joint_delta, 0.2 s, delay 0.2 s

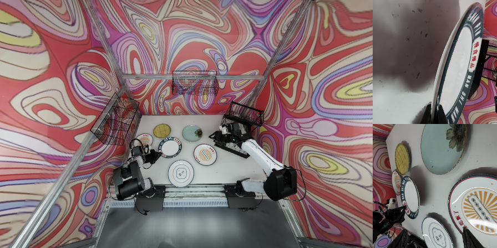R joints 15 76 59 -35 -31 45, 309 -135 201, 39 63 -68, -16 -67 -72, 61. L joints 24 77 22 -13 54 -30, 254 265 62, 53 -65 -55, 40 -38 84, 6. Camera -120 63 892, 64 -1 -77, 0 -100 0

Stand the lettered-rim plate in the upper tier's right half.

R500500500500500500499 L353496516656504326494
